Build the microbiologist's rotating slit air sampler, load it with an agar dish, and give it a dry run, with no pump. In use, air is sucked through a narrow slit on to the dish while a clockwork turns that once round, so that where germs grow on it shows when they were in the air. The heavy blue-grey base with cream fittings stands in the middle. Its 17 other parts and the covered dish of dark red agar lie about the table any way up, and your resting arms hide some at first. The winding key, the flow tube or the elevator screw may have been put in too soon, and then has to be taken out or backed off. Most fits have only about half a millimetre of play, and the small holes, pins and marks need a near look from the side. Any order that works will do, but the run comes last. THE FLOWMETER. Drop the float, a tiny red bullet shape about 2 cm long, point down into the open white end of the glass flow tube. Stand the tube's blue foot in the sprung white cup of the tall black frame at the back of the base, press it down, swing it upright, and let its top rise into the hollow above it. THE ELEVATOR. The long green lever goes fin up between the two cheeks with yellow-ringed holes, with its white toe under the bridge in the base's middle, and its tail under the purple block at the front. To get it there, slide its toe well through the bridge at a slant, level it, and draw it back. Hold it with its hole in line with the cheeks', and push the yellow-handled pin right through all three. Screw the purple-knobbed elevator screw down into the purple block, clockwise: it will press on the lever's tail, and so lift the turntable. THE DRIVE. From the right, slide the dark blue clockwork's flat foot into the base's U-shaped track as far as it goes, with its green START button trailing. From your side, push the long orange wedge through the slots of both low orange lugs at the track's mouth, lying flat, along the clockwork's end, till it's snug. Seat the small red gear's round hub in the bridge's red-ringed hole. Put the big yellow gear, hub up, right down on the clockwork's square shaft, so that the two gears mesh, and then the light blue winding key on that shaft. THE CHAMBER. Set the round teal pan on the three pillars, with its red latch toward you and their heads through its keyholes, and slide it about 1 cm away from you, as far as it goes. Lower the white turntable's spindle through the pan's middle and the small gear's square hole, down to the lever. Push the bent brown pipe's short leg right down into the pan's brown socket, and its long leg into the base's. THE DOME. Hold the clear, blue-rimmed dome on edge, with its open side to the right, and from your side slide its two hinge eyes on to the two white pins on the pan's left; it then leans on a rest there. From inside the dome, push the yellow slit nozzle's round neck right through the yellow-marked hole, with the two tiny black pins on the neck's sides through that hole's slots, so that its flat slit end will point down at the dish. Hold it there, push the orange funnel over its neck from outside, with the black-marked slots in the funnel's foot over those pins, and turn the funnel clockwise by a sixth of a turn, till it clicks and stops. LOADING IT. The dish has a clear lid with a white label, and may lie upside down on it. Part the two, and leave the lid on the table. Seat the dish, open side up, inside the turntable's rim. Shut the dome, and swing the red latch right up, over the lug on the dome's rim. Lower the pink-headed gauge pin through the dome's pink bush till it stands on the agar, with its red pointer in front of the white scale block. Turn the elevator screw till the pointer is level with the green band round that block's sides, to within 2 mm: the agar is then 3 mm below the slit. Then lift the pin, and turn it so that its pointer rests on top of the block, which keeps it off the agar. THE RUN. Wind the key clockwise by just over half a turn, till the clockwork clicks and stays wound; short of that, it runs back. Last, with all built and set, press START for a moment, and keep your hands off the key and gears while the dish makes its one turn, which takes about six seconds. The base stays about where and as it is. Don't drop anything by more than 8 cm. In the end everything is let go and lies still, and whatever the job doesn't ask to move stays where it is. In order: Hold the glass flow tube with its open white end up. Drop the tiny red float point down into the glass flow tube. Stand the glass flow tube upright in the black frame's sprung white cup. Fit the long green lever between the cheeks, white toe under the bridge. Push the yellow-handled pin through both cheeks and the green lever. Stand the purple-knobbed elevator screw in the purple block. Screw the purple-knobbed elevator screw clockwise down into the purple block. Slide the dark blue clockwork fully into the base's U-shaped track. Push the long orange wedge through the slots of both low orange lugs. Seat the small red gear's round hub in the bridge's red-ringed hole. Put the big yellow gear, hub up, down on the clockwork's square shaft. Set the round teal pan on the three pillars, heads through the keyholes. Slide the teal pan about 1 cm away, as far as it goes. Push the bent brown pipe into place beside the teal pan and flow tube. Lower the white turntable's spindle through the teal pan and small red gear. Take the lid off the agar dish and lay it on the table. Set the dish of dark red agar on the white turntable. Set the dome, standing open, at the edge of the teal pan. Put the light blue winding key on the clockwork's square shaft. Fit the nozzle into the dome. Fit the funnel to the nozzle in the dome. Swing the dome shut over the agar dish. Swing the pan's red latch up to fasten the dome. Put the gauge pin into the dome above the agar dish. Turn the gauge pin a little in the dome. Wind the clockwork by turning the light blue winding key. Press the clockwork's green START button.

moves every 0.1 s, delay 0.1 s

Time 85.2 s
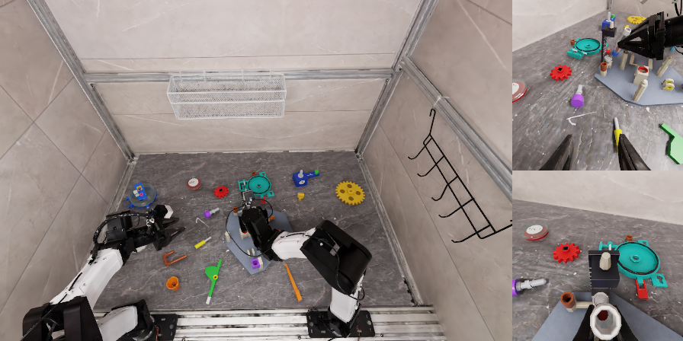C550 R493700369475539589596498528017 L435691344573543554560500420039

R497493509504503504490
R497493509505503504490
R498494508504502503490
R499495507503502503490
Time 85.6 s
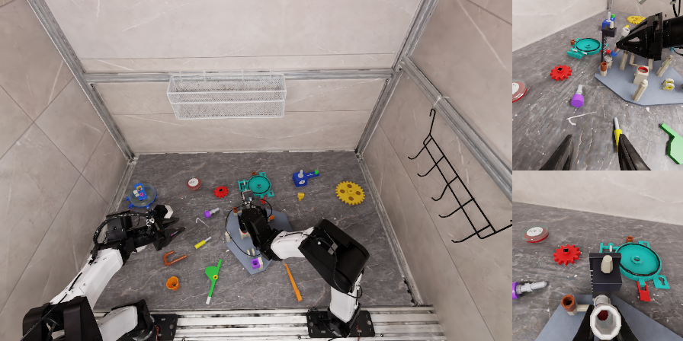C550 R492700370474538589596499528017 L435691344573543554560500420039

R499496506503502502490
R499497506503502502490
R500497507503502502490
R500496507503502502490
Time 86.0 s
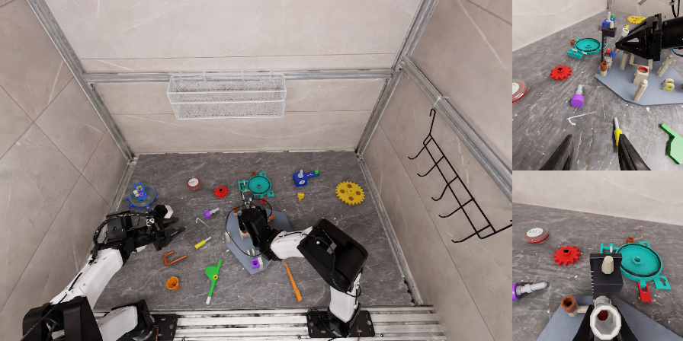C550 R492700370474537589596500528017 L435691344573543554560500420039

R500496507503502502490
R500496507503502502490
R500497507503502502490
R500496507503502501490
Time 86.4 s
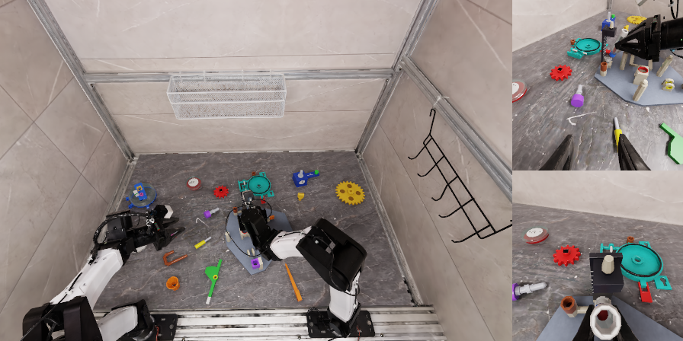C550 R492701370474537589596500528017 L435691344573543554560500420039

R500496506503502501490
R500495506502502502490
R500495506502502502490
R500496505502502501490
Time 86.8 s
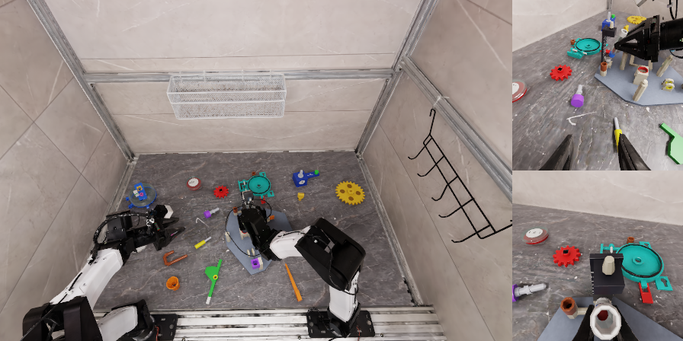C550 R491701371474536590596500527017 L435691344573543554560500420039

R501497503
hold
hold
hold
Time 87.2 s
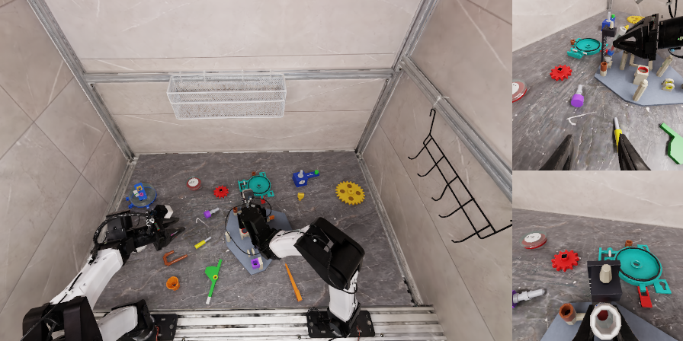C550 R492700372476535591597501526017 L435691344573543554560500420039

R500501500
R499502501
R499502501
R499502501
R500502501
R500502501
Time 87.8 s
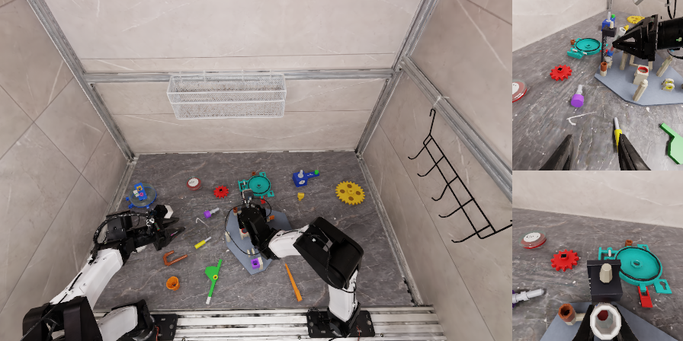C550 R492700372476535591597500526017 L435691344573543554560500420039

R499502501
R499502501
R499502501
hold
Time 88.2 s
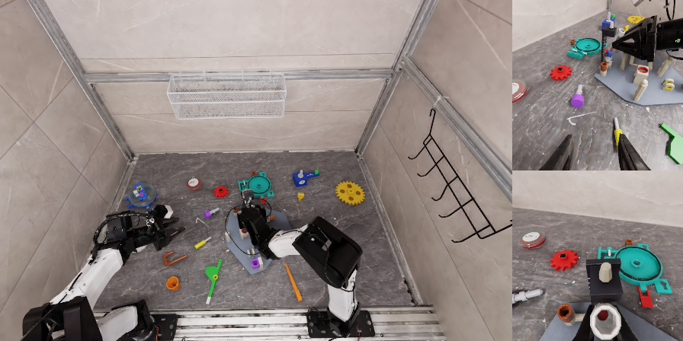C550 R492701372476535591597500525017 L435691344573543554560500420039

hold
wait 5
R501504500
R502508501500500498490
R502509500
